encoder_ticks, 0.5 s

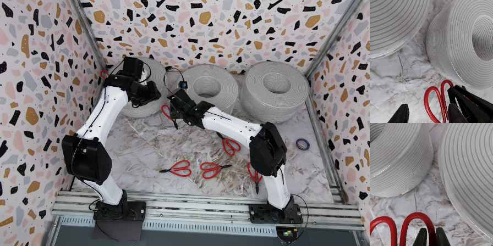R joints 49 121 101 -28 19 37, 405 86 163, 67 26 -69, 18 -96 -20, 9. L joints -12 97 92 -53 14 -28, 408 182 233, 46 -34 -82, 11 -89 44, 41. Camera -147 48 931, 52 1 -85, 2 -100 0
2610,3419,3193,1732,2267,2465,9,1915,3146,3092,1447,2205,1726,41

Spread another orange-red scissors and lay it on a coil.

2609,3410,3216,1740,2280,2477,0,1913,3125,3067,1462,2205,1715,42
